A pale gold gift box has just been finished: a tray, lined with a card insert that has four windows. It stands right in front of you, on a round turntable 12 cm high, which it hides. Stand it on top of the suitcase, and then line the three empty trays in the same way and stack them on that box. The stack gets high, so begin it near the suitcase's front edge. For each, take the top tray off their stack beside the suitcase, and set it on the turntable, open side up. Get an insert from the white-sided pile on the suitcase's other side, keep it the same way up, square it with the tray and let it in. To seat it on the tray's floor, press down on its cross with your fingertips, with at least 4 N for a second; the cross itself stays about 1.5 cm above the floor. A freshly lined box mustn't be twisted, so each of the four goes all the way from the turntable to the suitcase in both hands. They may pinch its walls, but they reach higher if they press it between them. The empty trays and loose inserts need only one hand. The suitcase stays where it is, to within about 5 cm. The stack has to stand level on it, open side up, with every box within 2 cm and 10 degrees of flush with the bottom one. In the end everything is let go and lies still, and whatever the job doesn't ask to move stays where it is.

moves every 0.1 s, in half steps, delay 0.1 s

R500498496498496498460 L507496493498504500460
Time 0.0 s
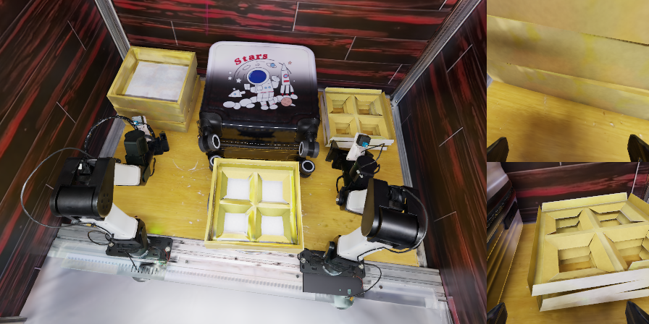C562 R593701375513525596598510483094 L418710389487546588599498516094

R499496490496492499460 L515492488498508502460
R497488478491482495460 L531482472496518502460
R494478468489474491460 L543476460495528505460
R483478460482464488460 L562474446491538507460
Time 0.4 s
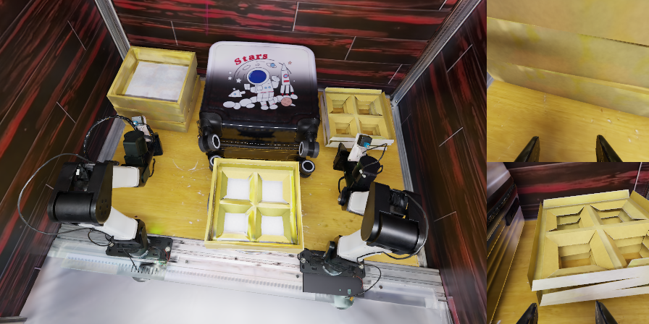C562 R594699373510527596599509487026 L420707386490546588599498512025

R468488454476456489475 L569478439487544508475
R465498462477460491492 L561494444483540508492
R456500457477458491500 L561502438481540508500
R450502452475456491500 L564506431477542511500
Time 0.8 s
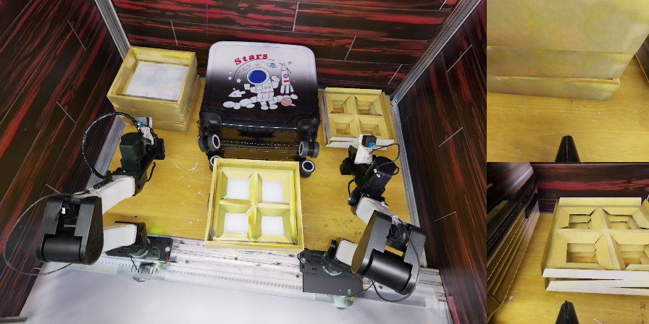C562 R591695367496534594600502504000 L429700379505548588600501494000

R454498453479460493500 L557504438481538508500
R449490450479458491500 L557496436483540508500
R442492443477456491500 L558494434483542508500
R447492446479462493500 L555488441485540508500
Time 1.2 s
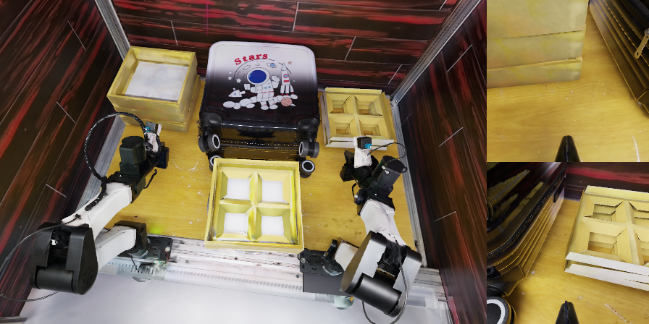C562 R585693360482543588598498521000 L437699369519554582597504475000

R444490439479460493500 L557476440489542507500
R441492433477458493500 L558474436489542507500
R448492436479462495500 L553478439489538505500
R443486431481460494500 L552474435489540505500
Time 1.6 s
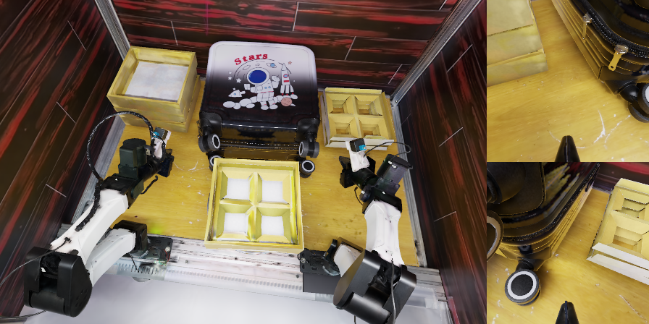C562 R579690353470552580592495538000 L445695361532558575590506457000

R440486423479458495500 L550474429489542507500
R443484429481462496500 L546476436491538505500
R442480423481460496500 L548472430491540505500
R439480415480458499500 L547472426489542505500
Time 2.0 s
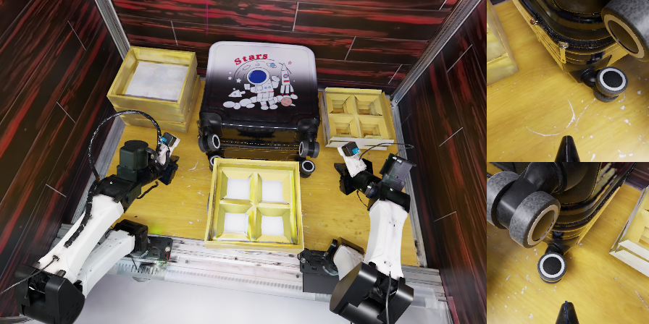C562 R573687345460560570584494553000 L452691352543562566581506442000

R444480420482462498500 L542472432491538505500
R441476415484460500500 L539470427491540505500
R438476409482456498500 L538472421489542505500
R443476416484460500500 L535472429491538505500
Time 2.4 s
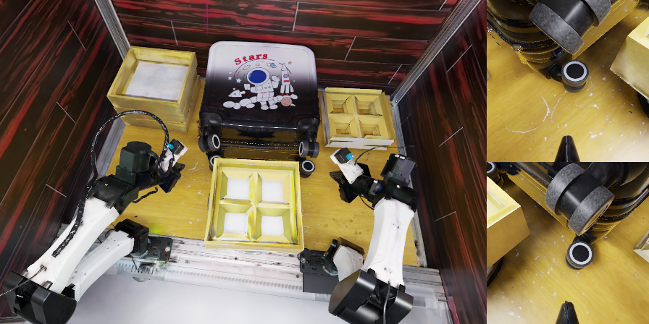C562 R567684335453567557573495568000 L458686341553565554568506427000

R448474420484464502500 L535470427490538503500
R452480425482468502500 L529474430490536503500
R455480429484470502500 L528472432492536503500
R465486444486478504500 L520476449494526501500
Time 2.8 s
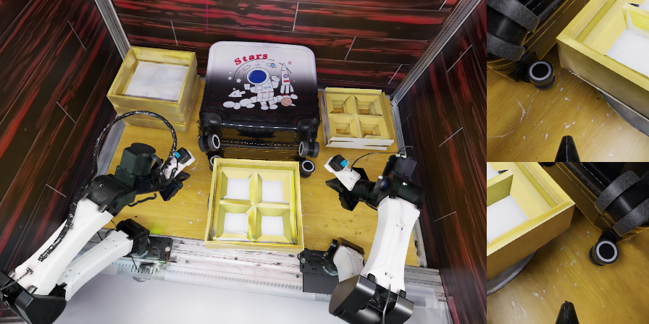C562 R563680328447571546562496578000 L463682332560568542554504416000

R472492453488484503500 L517478456494522501500
R477492461490486503500 L513480460496520500500
R480490466492488503500 L513478462496520500500
R482488470492490503500 L514480468498518498500
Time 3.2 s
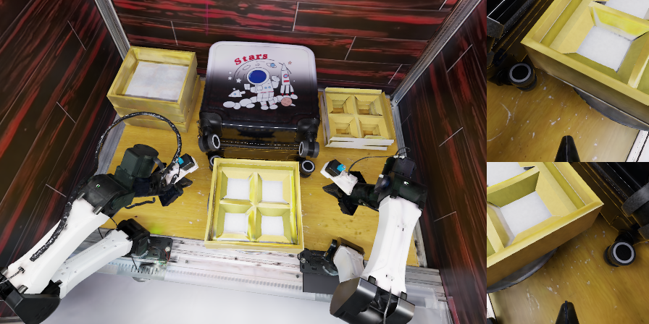C562 R561680324444572541557498582000 L465681327562570535546503411000

R482490472492492503500 L512482470498516498500
R485490476492492503500 L511484476498514498500
R485492478493494505500 L509482479498514498500
R488492481495496505500 L509480479498514498500
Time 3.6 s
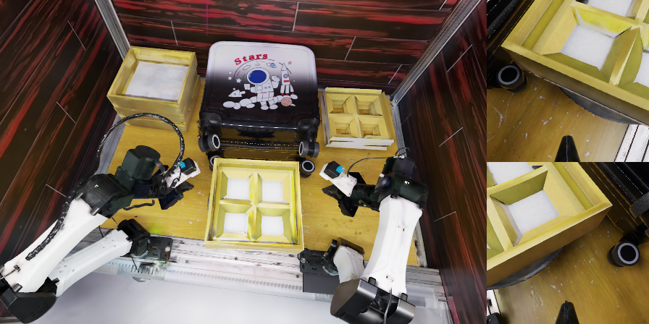C562 R560679323444573539555498583000 L466680324563571531541503409000

R488492481495496505500 L511480476498514498500
R488492483495496505500 L511484478498512498500
R488492483495498505500 L508486485498510498500
R488494485495498505500 L505488489498506498500
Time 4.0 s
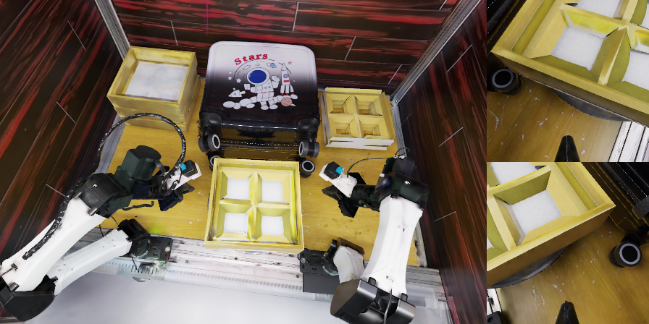C562 R560679322443573538555499584000 L467679321564571528537502407000

R491496489 L505488493
R493496495 L505488493
R496496499 L505488493500504496500
L505490493
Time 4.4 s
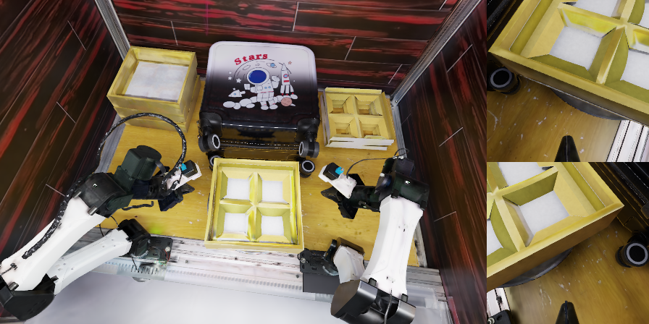C562 R559679320442573536554502584000 L467678321565571527537502407000

L503494496
L501496496
hold
hold
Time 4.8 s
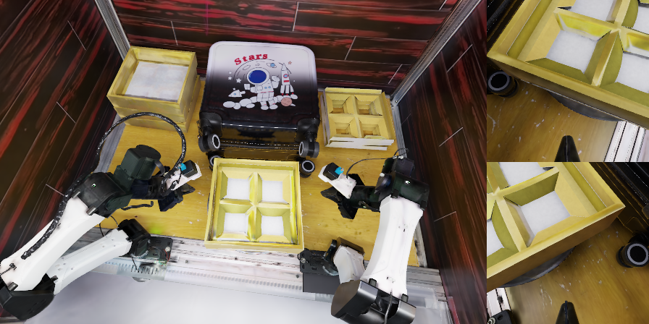C562 R558679320442573535554502584000 L467677321566571526536501407000

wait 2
R492514497502496502500 L506514499
R485530492502492502500 L512530497
R469556482502486502500 L524552495
R461572477502484504500 L530570498
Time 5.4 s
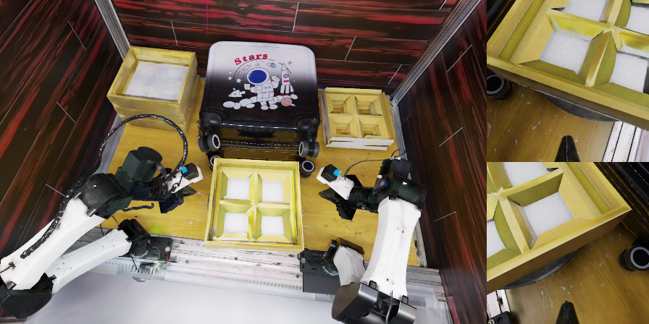C562 R556682319440572533550502587000 L469680318567571522531500405000

R466562484502486504500 L527560507502492500500
R467542496502494502500 L533536518506488497500
R466524504502498502500 L539516523507486495500
R463516507 L543508523506486497500
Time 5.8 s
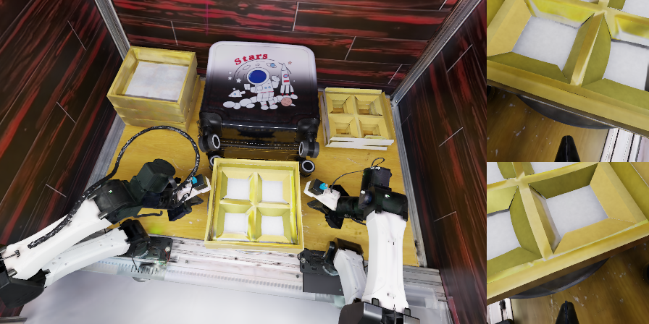C562 R548689315435571528540500592000 L474687316567571520529500404000

R467512512498510500500 L543508521504486500500
R478512517498514498500 L531506524504486500500
R486512518496514499500 L529498523505488493500
R485508508493508509500 L538478515506496483500
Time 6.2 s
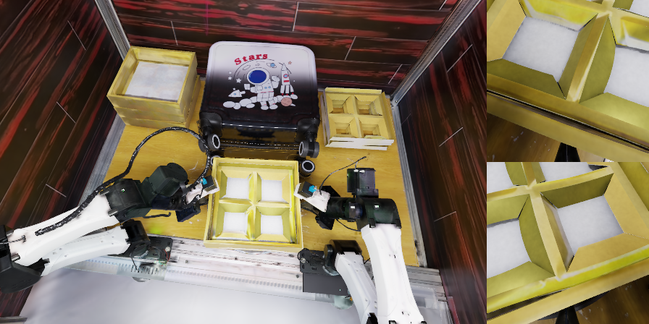C562 R544689315438573530541497591000 L476690317561576523533502406000

R484502502494502515500 L544468511505502475500
R481500496494498519500 L549462508504506471500
R479498493495494521500 L553458505506508469500
R476496489495492523500 L555452505506510465500
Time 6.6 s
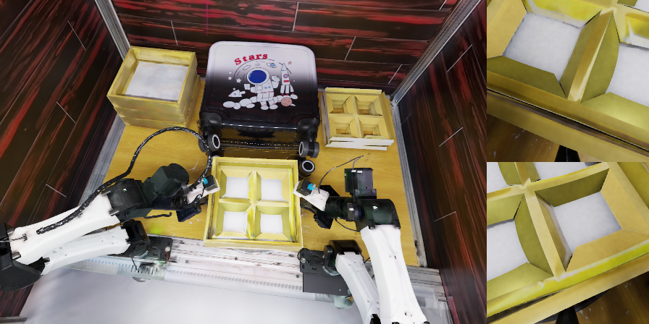C562 R544689316438572530543499590000 L476691317561576523534502406000

R474494487495490523500 L559448503505512463500
R472492483495488525500 L563444502505512461500
R472492483495488525500 L561444504507512461500
R472492483495488523500 L561444504507512461500
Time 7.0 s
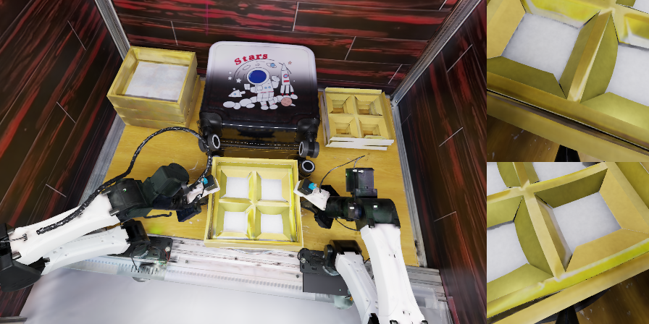C562 R544689316437572530543500590000 L476691316561576522534501406000

R472492485495488523500 L561444504507512461500
R472492485497488523500 L561444504507512461500
R472492487497488523500 L561446504507512461500
R472492485497490523500 L561446504507512463500
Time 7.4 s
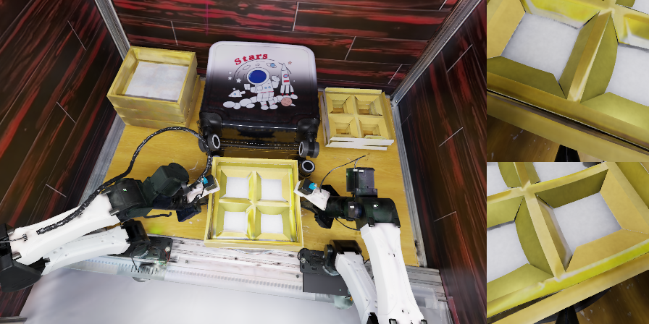C562 R544689316437572530543500590000 L476691317561576522534500406000

R472492485497490523500 L561446504509512463500
R472492485497490523500 L561446504509512463500
R470476488499490524500 L575416503512510454500
R466458488501488526500 L587386499515510446500
R463432491501492526500 L581364504515508446500
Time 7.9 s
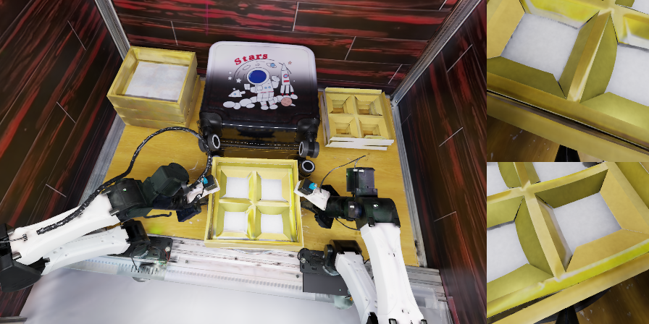C562 R545689316437572530543500590000 L476691316561576522533500406000

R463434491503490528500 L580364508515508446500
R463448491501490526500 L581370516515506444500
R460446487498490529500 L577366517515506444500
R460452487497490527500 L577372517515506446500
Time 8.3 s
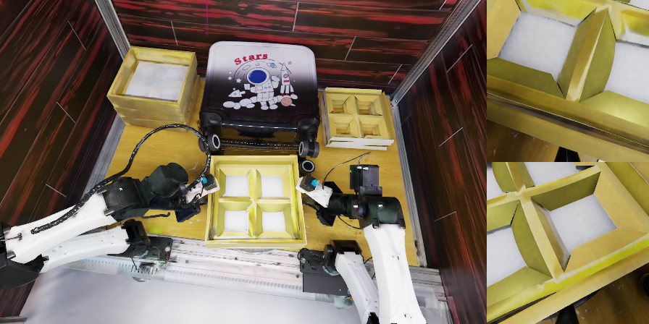C562 R544684316437571532545499589000 L476686315561576522534500406000

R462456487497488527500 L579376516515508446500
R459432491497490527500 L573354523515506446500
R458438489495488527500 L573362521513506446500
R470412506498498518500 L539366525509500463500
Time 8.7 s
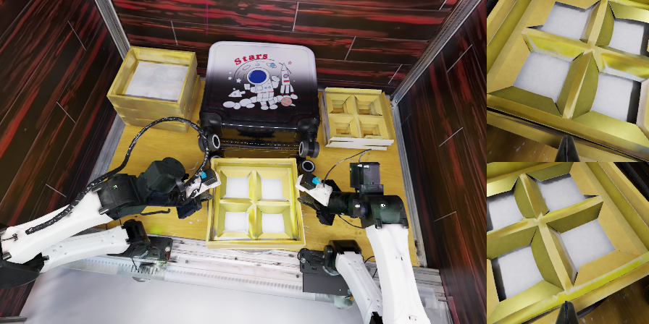C562 R540675315429564530540502592000 L483670317575562524531500405000

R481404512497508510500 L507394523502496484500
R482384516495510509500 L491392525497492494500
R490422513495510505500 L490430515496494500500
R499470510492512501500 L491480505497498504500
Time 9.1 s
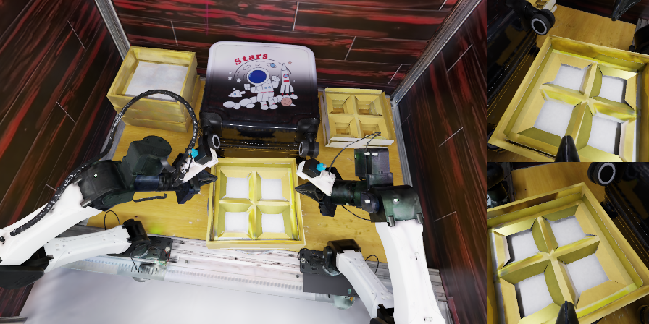C562 R536656317426559531540502592000 L485649320581553527533499406000

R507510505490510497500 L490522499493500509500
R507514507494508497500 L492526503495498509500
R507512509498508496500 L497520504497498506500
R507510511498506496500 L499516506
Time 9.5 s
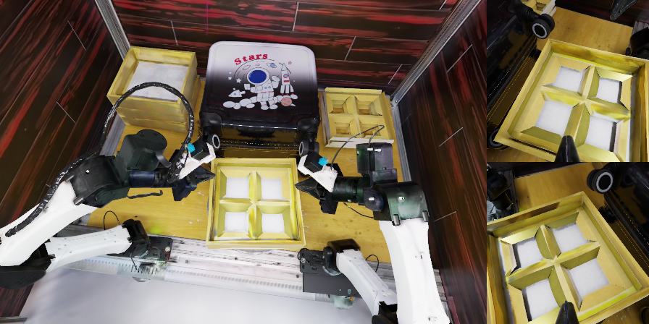C562 R536656316426560530542506591000 L483650319579555525532497405000

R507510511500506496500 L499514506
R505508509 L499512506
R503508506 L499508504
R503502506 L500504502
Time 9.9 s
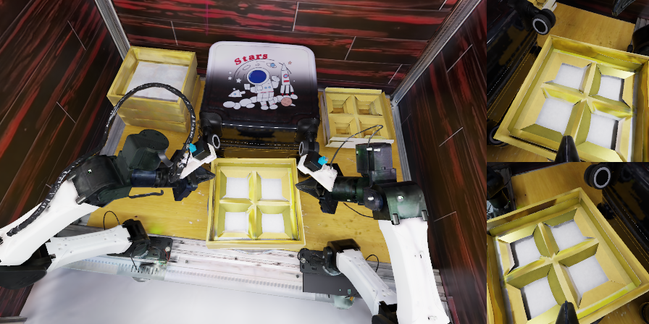C562 R536658317427561531543507590000 L483652320578557525533497406000

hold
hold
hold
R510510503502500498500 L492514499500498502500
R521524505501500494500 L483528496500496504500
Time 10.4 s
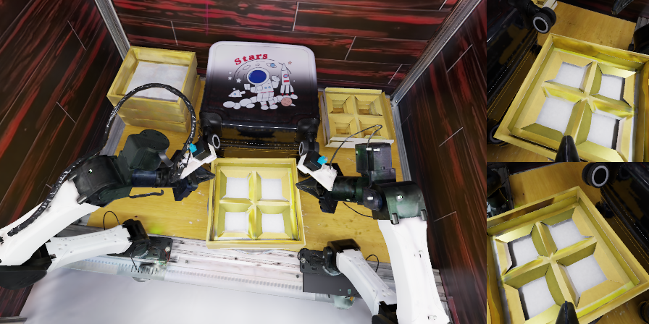C562 R537658318428561532544506590000 L483653320578558525533497406000

R539546505499500490500 L469550494499494510500
R549560502497498488500 L457556495500492512500
R550564498497494488500 L451558496501492512500
R543558491497488490500 L453560496502492514500
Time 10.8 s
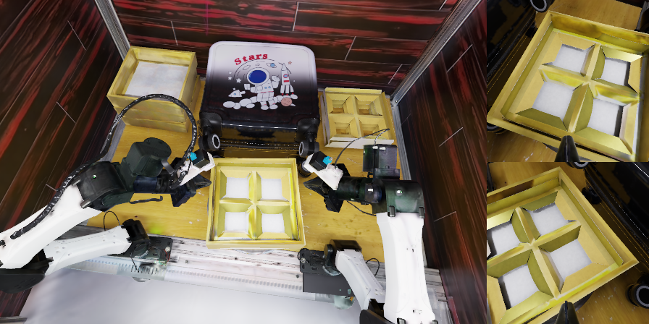C562 R546666321435567536551504586000 L478662319574563525535497406000

R535548488499486492500 L457556495500494514500
R527538487500486496500 L463546497501494512500
R518532486500488498500 L470540500501494512500
R512524484500488498500 L474532499501494510500
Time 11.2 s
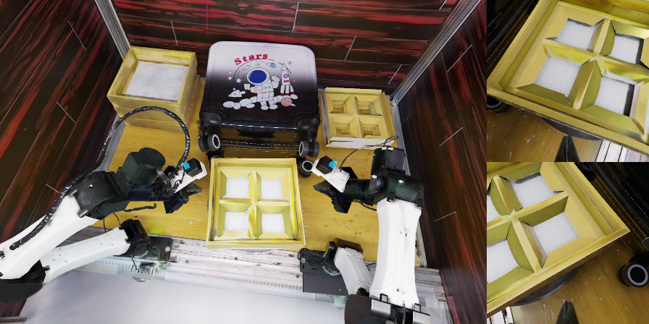C562 R553674322439571535550501587000 L473671317570567527537499407000

R506518485500490500500 L480522501501496508500
R504514487498492502500 L482518502503496506500
R504514487496494502500 L482516502503496506500
R504514487496494502500 L482516502503496506500
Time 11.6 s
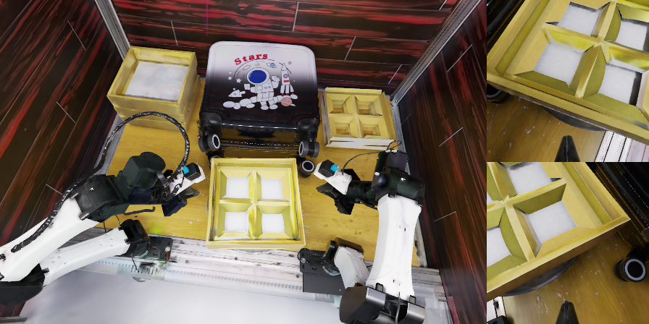C562 R556676322440572535548498588000 L471674317567569527538499407000

R504514485494496503500 L484514502503496506500
R504514485494496503500 L484516502503496506500
R502512486494496503500 L486514502502496504500
R498508484492496503500 L488508501
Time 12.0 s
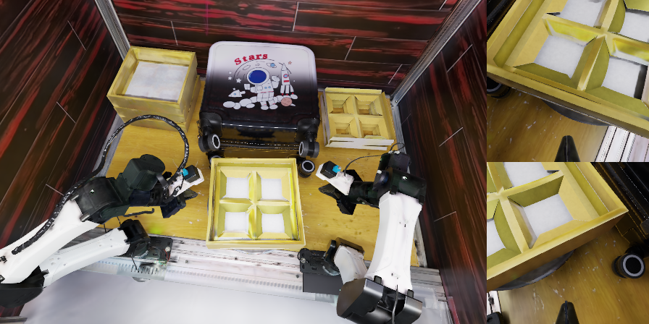C562 R558679323440572534548498588000 L469677316566570527538500408000

R494506485492496503500 L490502503
R494502483492498503500 L492498503
R494502483493498505500 L492500503
R492502485493498505500 L494500503
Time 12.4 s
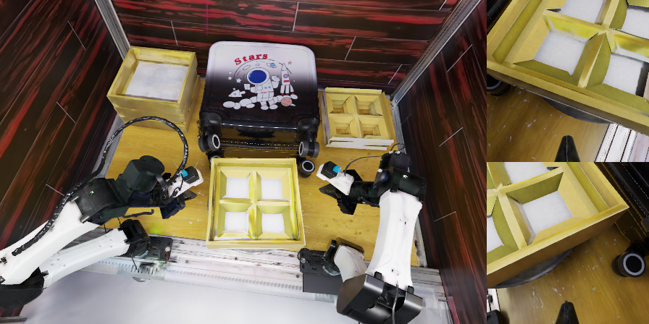C562 R558679323440572534547498588000 L469677316566570528539500408000

R492502485493498505500 L494500503
R492502487495498505500 L496500502
R495502489494498503500
R495500495
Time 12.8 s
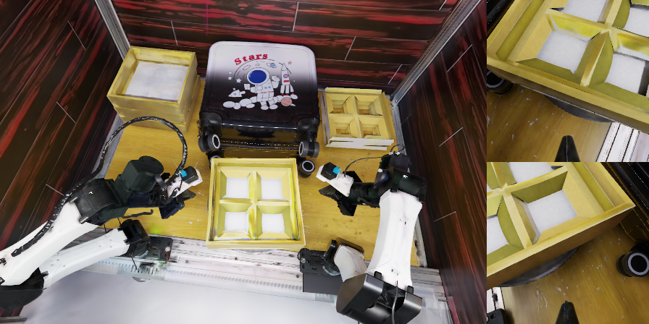C562 R557679321439573531546501589000 L468677317565570529540501408000

hold
hold
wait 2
R492514499502498502500 L504512501
R485528496502496502500 L508528501
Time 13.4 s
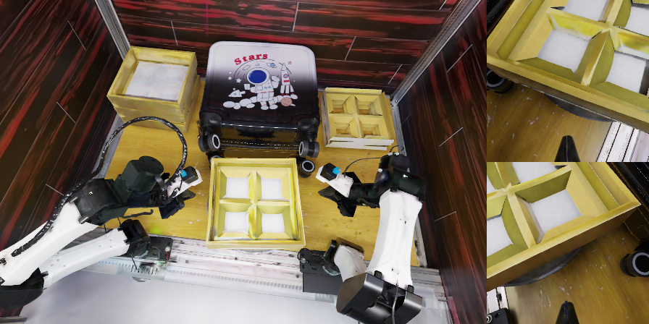C562 R557680321438573530546502589000 L468677317565571529540501408000

R469550494502490504500 L520546501
R459560495506488503500 L531550506502498498500
R468544504508492503500 L533528508503498494500
R469522514510498501500 L540508513503494492500
